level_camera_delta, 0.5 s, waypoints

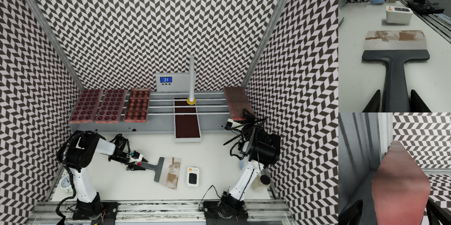R 432 744 585, 3 1 100, 0 -100 1, 85. L -151 864 328, 90 40 -19, -21 1 -98, 41. Camera 879, -1 77 64, 100 1 0

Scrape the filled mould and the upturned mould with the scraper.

R500499501500501500501 L498490500499498501459
